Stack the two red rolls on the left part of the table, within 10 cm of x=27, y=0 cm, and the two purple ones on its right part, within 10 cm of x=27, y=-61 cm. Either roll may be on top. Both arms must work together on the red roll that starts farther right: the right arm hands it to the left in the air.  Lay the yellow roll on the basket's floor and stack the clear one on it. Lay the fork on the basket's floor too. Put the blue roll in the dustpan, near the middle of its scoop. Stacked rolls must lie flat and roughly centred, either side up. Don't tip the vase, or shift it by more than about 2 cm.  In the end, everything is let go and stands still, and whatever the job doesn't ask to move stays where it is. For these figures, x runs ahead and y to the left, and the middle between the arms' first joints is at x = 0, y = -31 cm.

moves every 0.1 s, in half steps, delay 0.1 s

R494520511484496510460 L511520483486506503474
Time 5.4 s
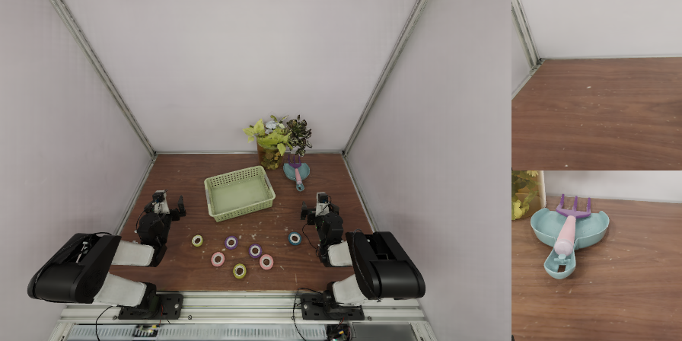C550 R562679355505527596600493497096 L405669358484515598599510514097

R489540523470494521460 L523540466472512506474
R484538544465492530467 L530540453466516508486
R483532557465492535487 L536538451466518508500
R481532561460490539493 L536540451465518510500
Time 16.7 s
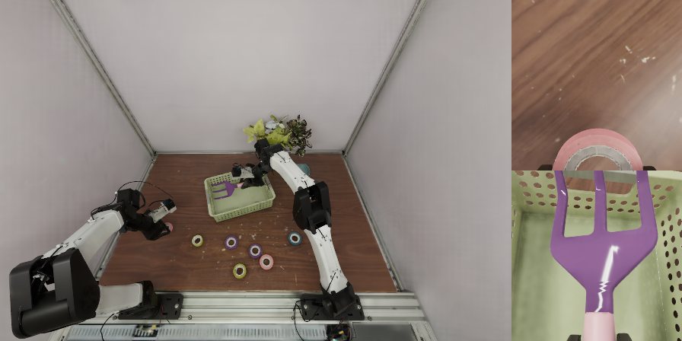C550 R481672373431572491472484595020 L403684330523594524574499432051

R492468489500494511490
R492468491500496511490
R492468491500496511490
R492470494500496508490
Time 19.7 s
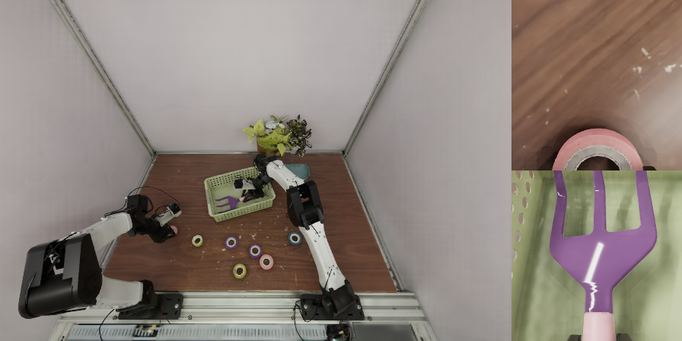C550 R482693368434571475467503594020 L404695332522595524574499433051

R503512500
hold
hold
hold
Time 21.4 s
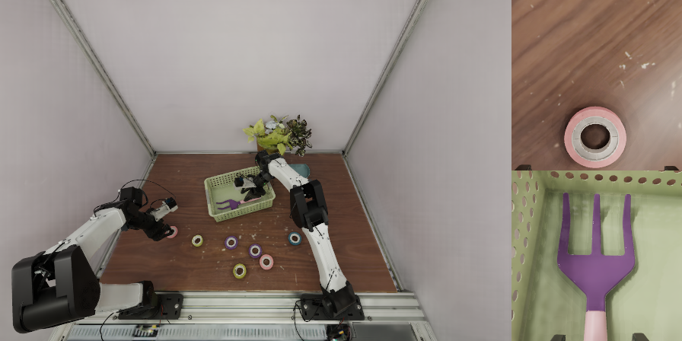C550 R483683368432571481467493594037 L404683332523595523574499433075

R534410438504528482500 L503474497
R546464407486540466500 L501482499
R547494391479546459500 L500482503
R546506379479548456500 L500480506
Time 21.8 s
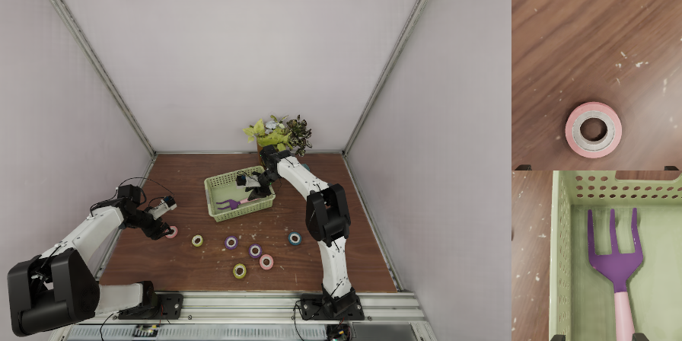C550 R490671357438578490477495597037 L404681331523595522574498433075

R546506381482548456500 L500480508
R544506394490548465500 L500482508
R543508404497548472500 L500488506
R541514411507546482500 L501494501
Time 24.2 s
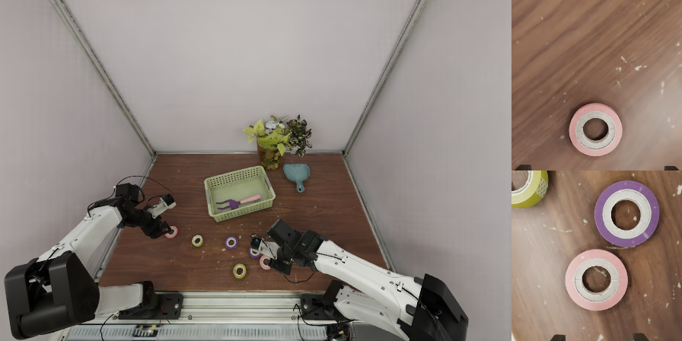C550 R513684298468594511534500594037 L404678332523594523574498432075

R489512506503500503534
R474522514506500506534
R470540515506500506518
R469552517
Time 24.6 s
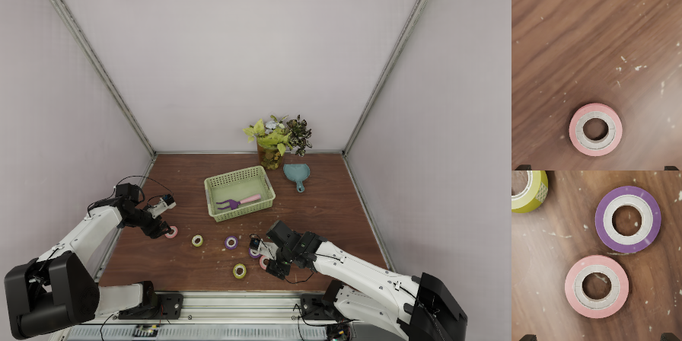C550 R511686298466593512533499594071 L404678332523594523574498432075

R474552514501500501500
R476546513
R482540510500500500500
R489538503499500499500
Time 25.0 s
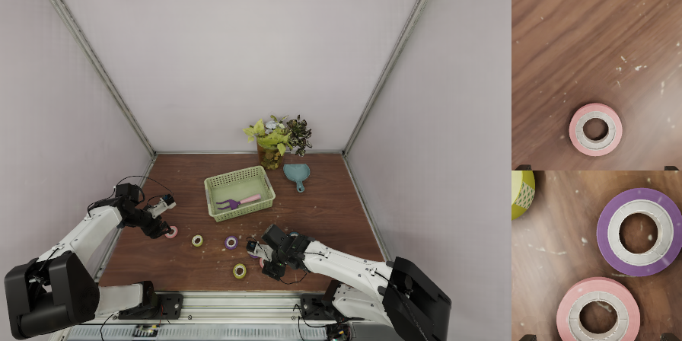C550 R509695299467594512533500594071 L404678332523594523574498432075

R494526503
R497514503
R497506503
R499506501
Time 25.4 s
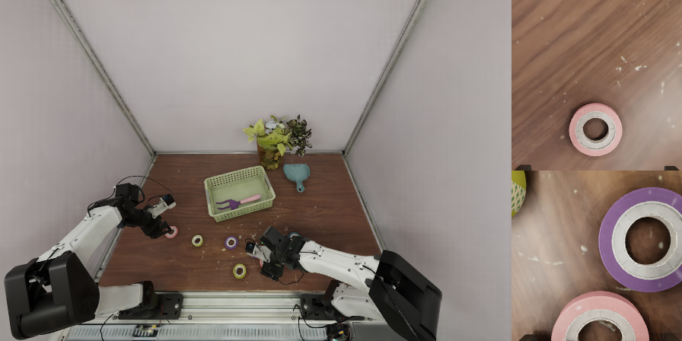C550 R508698299467594511533500594071 L404678332523594523574499432075

R500506500
R501506499
R501506499
R501506499
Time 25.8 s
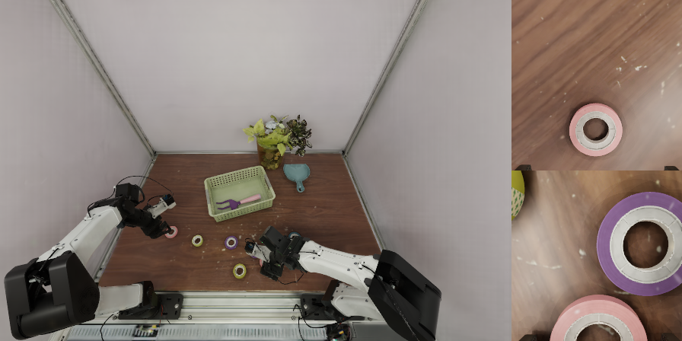C550 R507698300467594512533500594071 L404678332523594523574499432075

hold
hold
hold
hold
R501500499500500500468 L500500500500500500494
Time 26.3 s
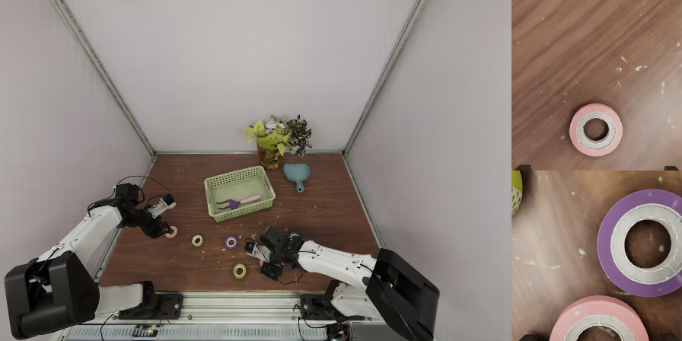C550 R507699300468594511533500594071 L404678332523594524574499432075

R501500499500500500468 L500500500500500500494
R501500499500500500483
R501500499500500500486
R501500499500500500486
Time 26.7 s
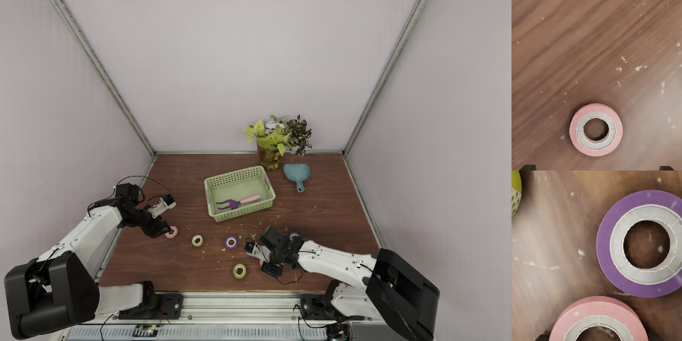C550 R507699300468594512533500594053 L404678332523594524574499432070

R501500499500500500486
R503482492496498499490 L528486497499488479500
R503462486493496499490 L557470492496476456500
R492424489498492524490 L579452489496464439500
R475390497505490554490 L589442485495458429500
R459368510511490574490 L592440482493456425500
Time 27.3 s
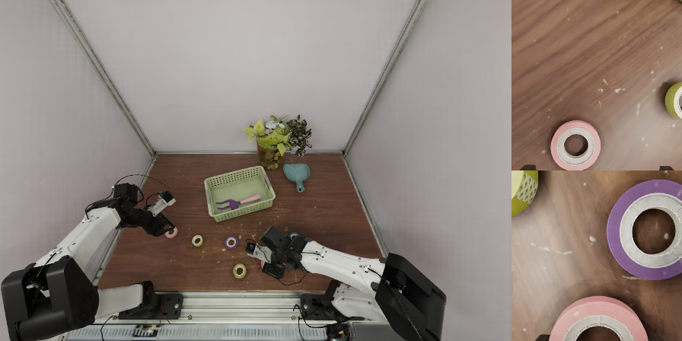C550 R508694298464593510532502595053 L410673332536589529579487440070

R455370514512488578490 L593446478489458421500
R445382515512486575490 L592452479489460421500
R436382518514484576490 L589450485490460422500
R435378522517486576490 L585450486490464428500
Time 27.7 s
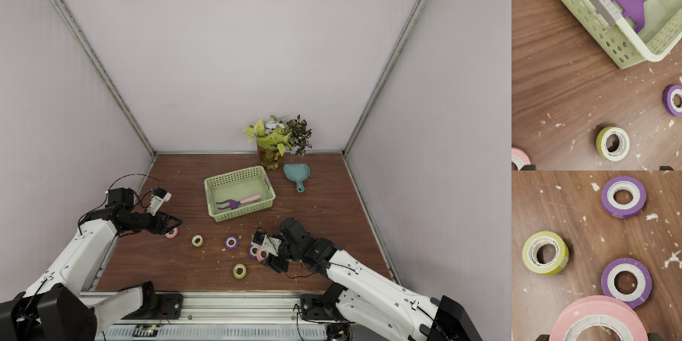C550 R503677301434573516531507595053 L421664330556573539581460457070

R436374527520488576490 L576450489492466432500
R443378525521490572490 L566454493493468439500
R449384522520490568490 L559458495493470442500
R456388521518492561490 L554458495493472445500
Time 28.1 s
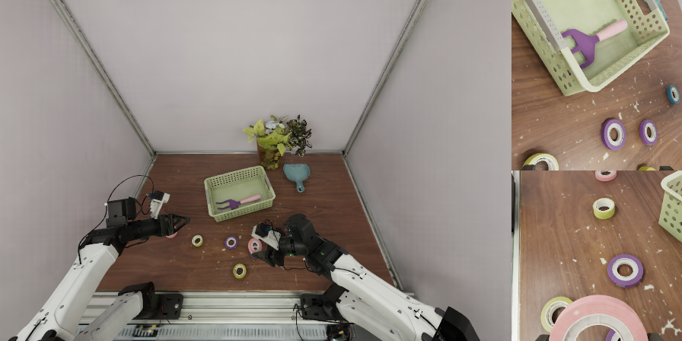C550 R495665305414548518525510596053 L432657327568554549572437471070

R460392520518492558490 L548460497495472446500
R466398520518494552490 L555456490490480445500
R470406518518494550490 L561454485486486443500
R474408517518496547490 L567444479476502439500
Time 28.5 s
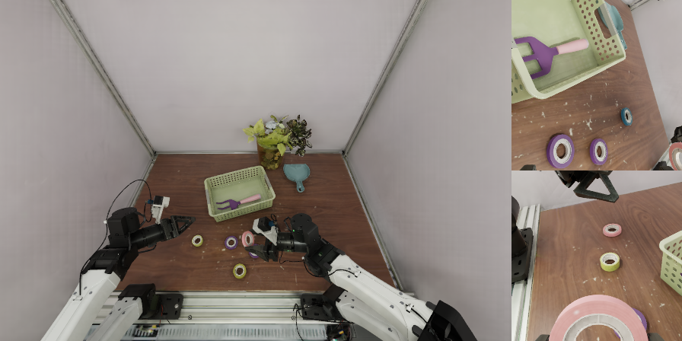C550 R490655307405526517521512597053 L441651323575537555556420477070

R476408515518496547490 L571442475466514438500
R479410513517496545490 L569438473463522438500
R482410513518496544490 L569438468466526438500
R482410510518496544490 L562444466468526442500
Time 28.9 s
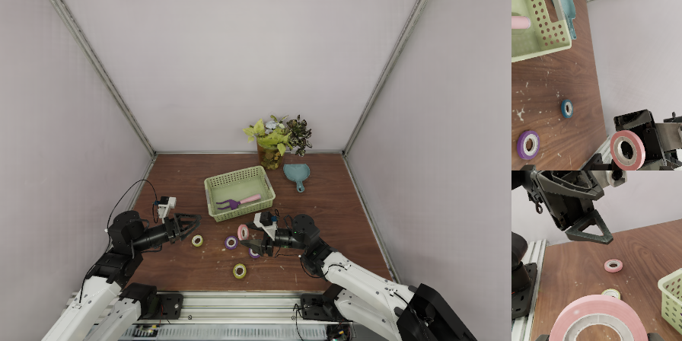C550 R486648310402509518519513597053 L451643319587520545529405487070

R483410506520496542490 L555446465472524446500
R483414503520496542490 L550448468476522450500
R484416504518496544490 L544450468478520455500
R484432507514496537490 L538468470479516465500
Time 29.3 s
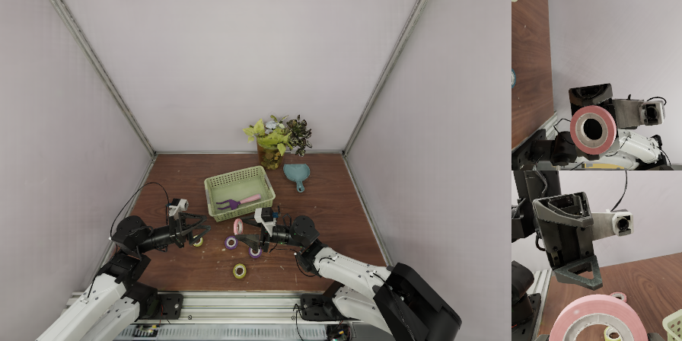C550 R482641311401493516515512598053 L460637314595504531504400500070

R483446511511498531490 L534482475480514472500
R491448508513500524490 L521492485487508482500
R496448507514502520490 L510496496493502487500
R501448507514504517490 L501494501497496492500
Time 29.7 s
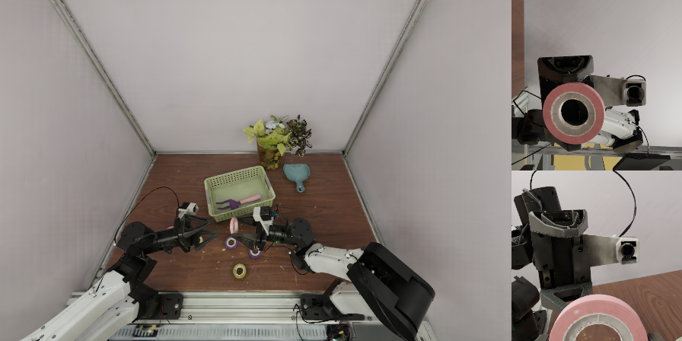C550 R480640312402485513511514598053 L465634310597495522493401510070

R500454508513504513490 L501498501500496494500
R500460508511504511490
R499462510510504510490 L501504501
R500468508508504509490 L500504503
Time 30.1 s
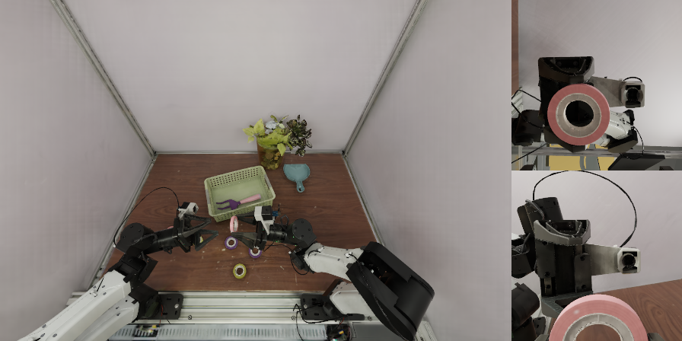C550 R480637312403481513511511599053 L465634310597493523491401510070

R500480506506502506490
R501492501
hold
hold
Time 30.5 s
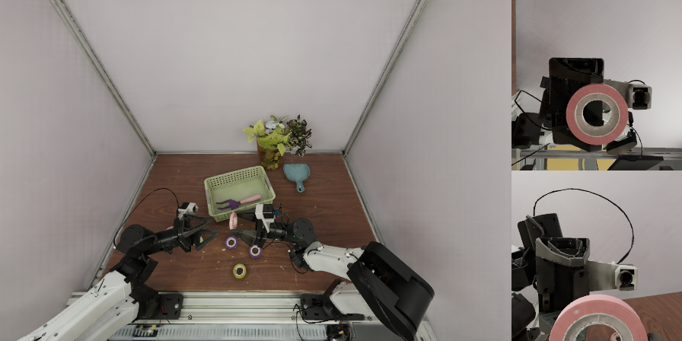C550 R480634313404477513512508599053 L465634310597492524490401510070

hold
hold
L516496507501498499520
L531490517501494499520
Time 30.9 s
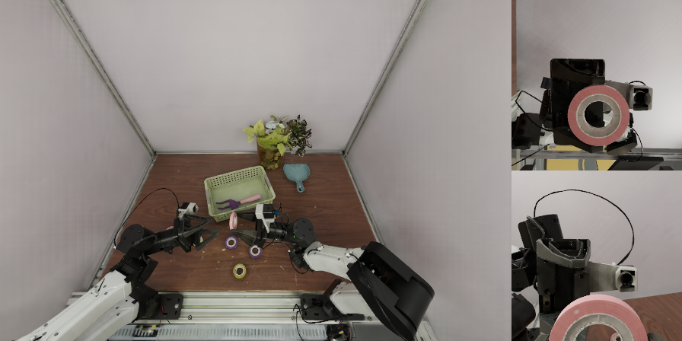C550 R480634313404477513512508599053 L465634310597492524490401510074

L545486520503494497511
L548474523506494497500
L545460523513494496500
L540458520514494494500
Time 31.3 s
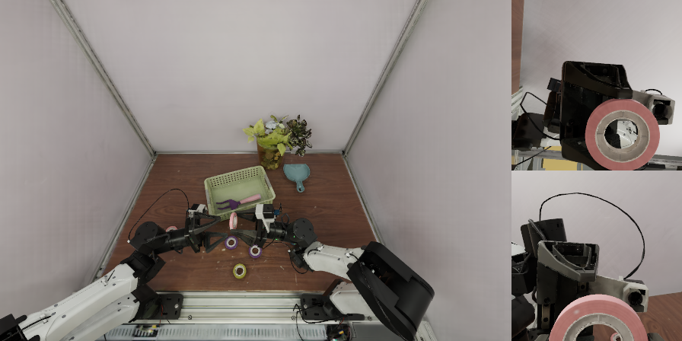C550 R480634313404477513512508599053 L473637311597496523492402516089

L535466516513496496500
L534472511511498497500
L521472510511498497500
L510472510511498494500
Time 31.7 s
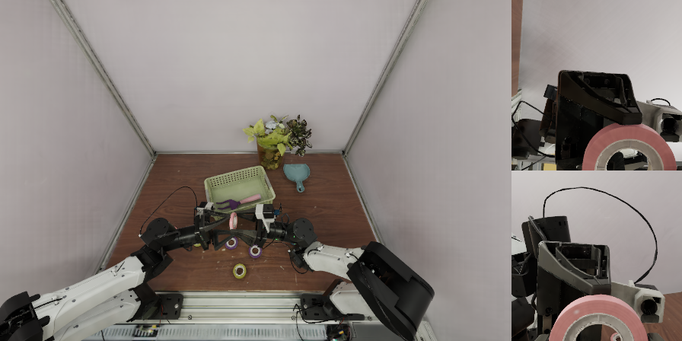C550 R480634313404477513512508599053 L478637312597496523492402516089

L501470507511498494500
L501472507510498496500
L501474504510498496500
L501476504508498497500
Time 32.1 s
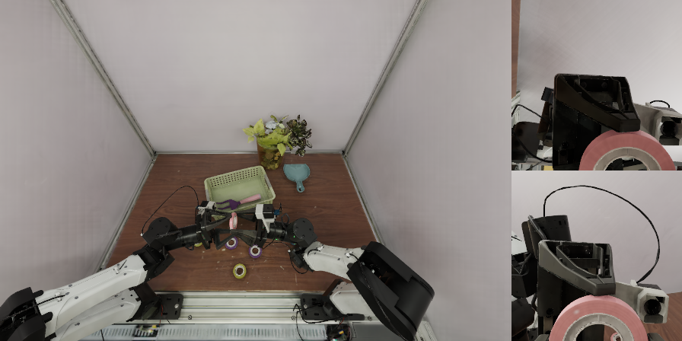C550 R480634313404477513512508599053 L479636313597496523492401515090

L501478504508500497500
L501484501506500497500
L500492500
hold
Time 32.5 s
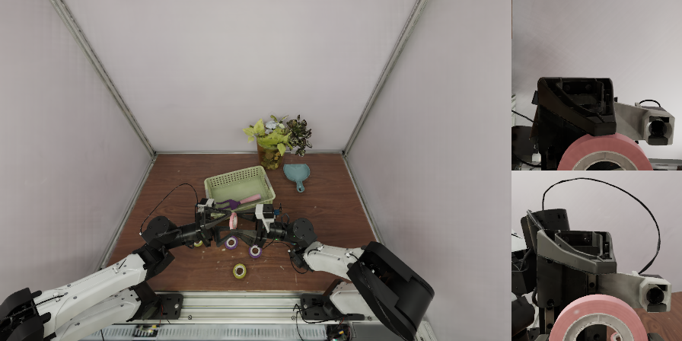C550 R480634313404477513512508599053 L480633314597493524490401512090

hold
hold
L499500499500500500460
L499500499500500500460
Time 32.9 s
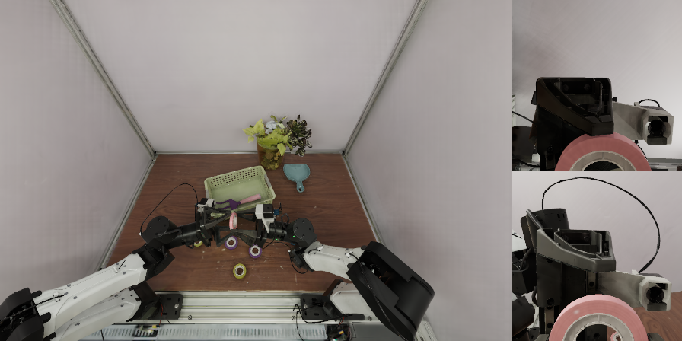C550 R480634313404477513512508599053 L480633314597493524490401511090

L500500500500500500468
L500502500499500501485
L499502499499500501486
L499502499499502501486
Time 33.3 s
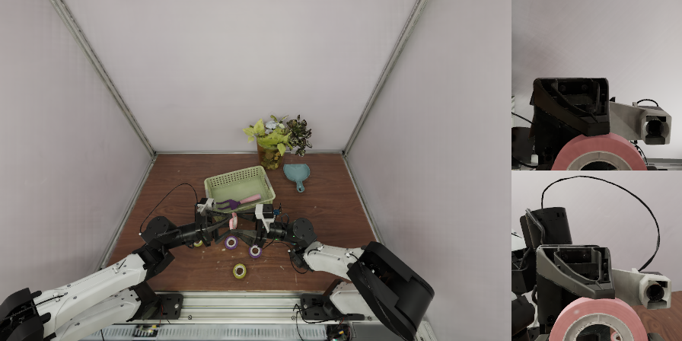C550 R480634313403478513511509599054 L480633314597493524490401511053

L500502500
L501502499
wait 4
L501504499
L500504497
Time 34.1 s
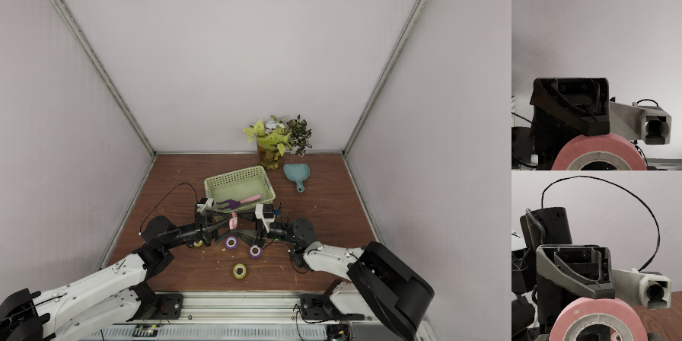C550 R480634313403477513511509599054 L480633314597493524490401511053

L500504497
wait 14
R500500500500500500523
R500500500500500500523
R500500500500502500518
L499498510501492499490
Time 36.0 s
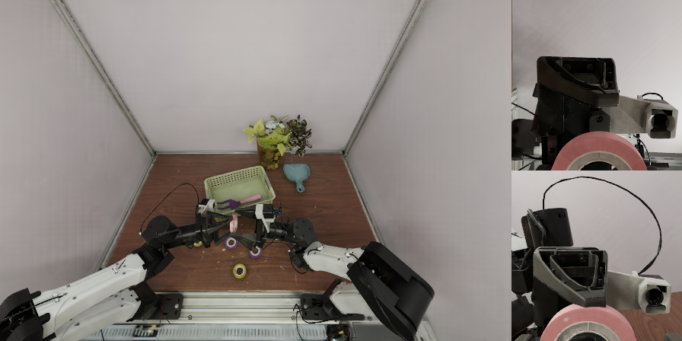C550 R480634313403477513511509599075 L480633312598494520491401512053

L497496514501490499490
L497496511501492499490
R518502496499498499500 L479502507500496500490
R538502487497494497500 L460508497500504500490
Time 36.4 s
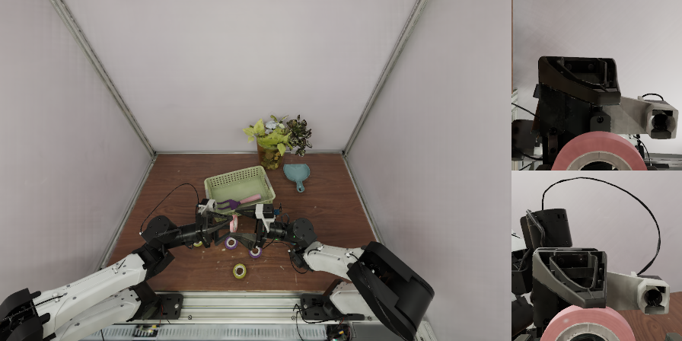C550 R480634313404477513512508599076 L480633313598494521491401512053

R552518487494496491500 L442522498499504507490
R558536490489498486500 L436532498497506511490
R533558493483500474500 L448536496497508520490
R513572499479502467500 L459542493497508525490
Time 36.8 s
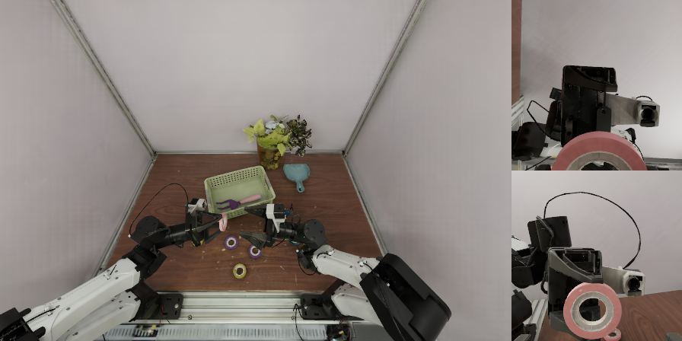C550 R488633313404478516515507599076 L470636315597496525493401512053

R497574497478502463500 L469540489497510528490
R493576499479502462500 L472532491500508528490
R490574501479504462500 L470522496504508527490
R487566504482504462500 L470520496504508527490
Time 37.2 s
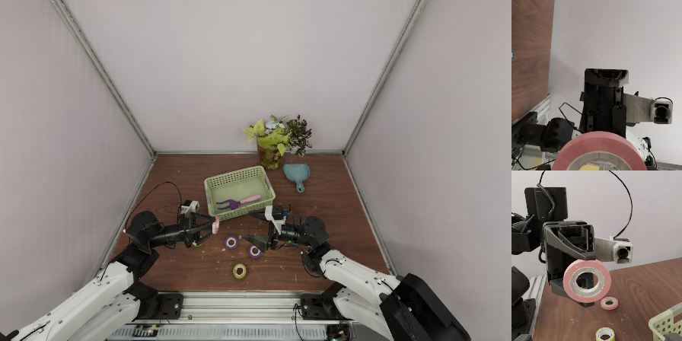C550 R489640313402493520519511598076 L464642315596509525506401513053

R487562504483506460500 L469522494504508527490
R490564504485508459500 L472522491504508527490
R492568503483510455500 L470522490504508527490
R494572503483510452500 L469522489504508527490
